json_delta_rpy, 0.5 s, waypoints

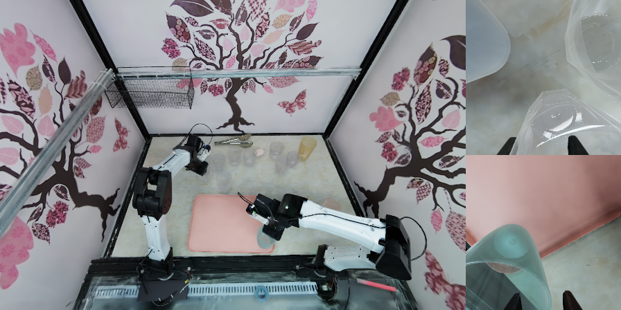R 126 -114 123, 13 3 -99, 86 -50 10, 31. L 443 199 66, 29 -14 -95, -48 -88 -1, 39. Camera -115 40 887, 62 -1 -78, -2 -100 -1

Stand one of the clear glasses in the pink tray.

{"right": {"rotation": {"roll": 0.1, "pitch": 0.0, "yaw": 0.0}, "grip": 0.36}, "left": {"position": {"x": 0.0, "y": -3.1, "z": 9.3}, "rotation": {"roll": -0.9, "pitch": -0.8, "yaw": -0.5}, "grip": 0.04}}
